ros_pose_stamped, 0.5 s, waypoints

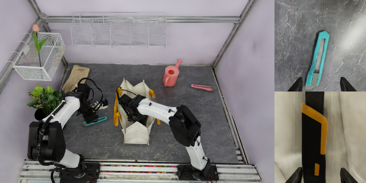R 270 5 46, 12 -6 -99, -27 -96 2, 57. L 273 264 78, 7 -14 -99, -86 -50 1, 55. Camera -106 6 921, 55 1 -83, 2 -100 0
right_pose: {position: {x: 0.2699, y: 0.0049, z: 0.0455}, orientation: {x: 0.988, y: -0.136, z: 0.066, w: 0.020}}
right_gripper: {position: 0.0570}
left_pose: {position: {x: 0.2730, y: 0.2645, z: 0.0780}, orientation: {x: 0.864, y: -0.497, z: 0.066, w: 0.045}}
left_gripper: {position: 0.0548}

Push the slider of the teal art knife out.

right_pose: {position: {x: 0.2718, y: 0.0105, z: 0.1710}, orientation: {x: 0.990, y: -0.134, z: 0.047, w: -0.026}}
right_gripper: {position: 0.0573}
left_pose: {position: {x: 0.2766, y: 0.2663, z: 0.0137}, orientation: {x: 0.866, y: -0.494, z: 0.067, w: 0.044}}
left_gripper: {position: 0.0551}
